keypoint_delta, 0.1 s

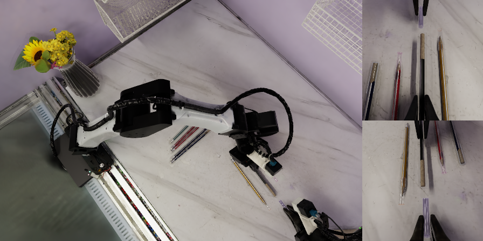R 326 748 -53, -40 70 59, 83 1 56, 9. L 233 749 78, 38 72 -58, -83 -2 -56, 5. Camera 779, 0 96 30, 100 0 0

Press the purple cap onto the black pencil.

R499500502507500505492500495 L500500500504500503496500497
